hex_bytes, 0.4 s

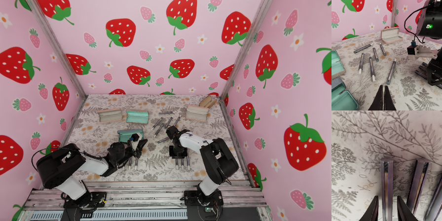R 93 877 369, 0 100 1, 100 0 1, 28. L -97 774 417, 70 18 69, 70 -1 -71, 3. Camera 893, 2 76 65, 100 -3 0

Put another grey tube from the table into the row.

8357EB64E8758EB620B4F7F47CE7BF7F7806802F72
